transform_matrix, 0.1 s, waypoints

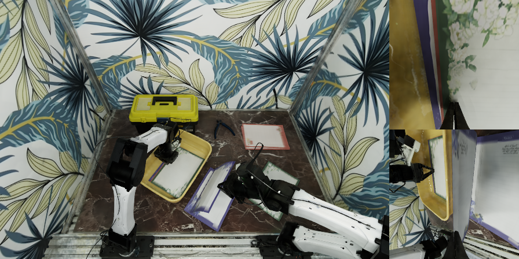R 181 -53 160, 36 63 -69, -36 -59 -73, 0. L 362 180 21, -3 2 -100, -50 -87 0, 0. Camera -112 55 883, 62 -1 -78, -1 -100 1
right matrix: 0.861 -0.356 0.364 0.181 -0.509 -0.588 0.629 -0.053 -0.010 -0.726 -0.687 0.160; gripper: 0.000
left matrix: 0.866 -0.499 -0.034 0.362 -0.498 -0.867 0.022 0.180 -0.040 -0.002 -0.999 0.021; gripper: 0.000

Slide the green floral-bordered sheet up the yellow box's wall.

right matrix: 0.864 -0.398 0.307 0.167 -0.503 -0.678 0.536 -0.079 -0.005 -0.617 -0.787 0.117
left matrix: 0.861 -0.507 -0.039 0.359 -0.508 -0.861 -0.018 0.162 -0.024 0.035 -0.999 0.019
